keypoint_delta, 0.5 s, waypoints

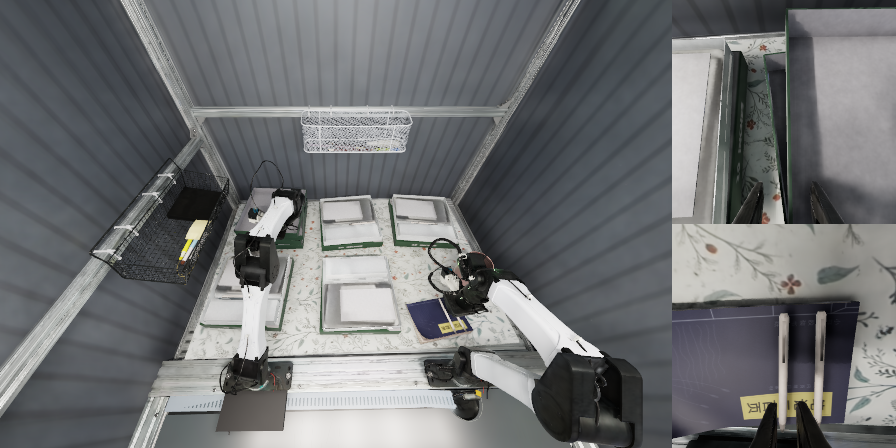R 388 731 218, 1 100 -1, 99 -1 13, 12. L -274 685 505, -64 77 5, 7 0 100, 29. Camera 798, 0 78 63, 100 1 0

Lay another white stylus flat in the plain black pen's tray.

R500501501503501499494501498 L500500500500500504500500495
